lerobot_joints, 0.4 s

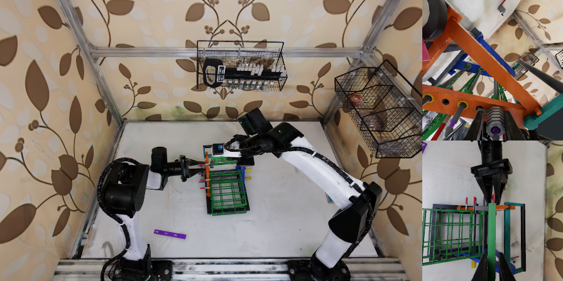R joints 39 100 104 -60 -13 -59, 317 2 264, 28 53 -80, 92 9 37, 12. L joints -7 111 45 41 71 -110, 366 104 125, 19 -97 -12, 70 5 71, 22. Camera -130 63 898, 63 0 -77, 0 -100 0
{"right_j1.pos": 38.8, "right_j2.pos": 100.2, "right_j3.pos": 104.0, "right_j4.pos": -59.6, "right_j5.pos": -13.1, "right_j6.pos": -58.6, "right_grip.pos": 13, "left_j1.pos": -6.9, "left_j2.pos": 111.2, "left_j3.pos": 45.1, "left_j4.pos": 40.8, "left_j5.pos": 70.8, "left_j6.pos": -110.5, "left_grip.pos": 24}

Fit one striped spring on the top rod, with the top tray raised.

{"right_j1.pos": 39.7, "right_j2.pos": 99.6, "right_j3.pos": 101.5, "right_j4.pos": -57.2, "right_j5.pos": -11.8, "right_j6.pos": -58.5, "right_grip.pos": 21, "left_j1.pos": -6.7, "left_j2.pos": 111.3, "left_j3.pos": 44.8, "left_j4.pos": 42.1, "left_j5.pos": 71.4, "left_j6.pos": -111.0, "left_grip.pos": 23}
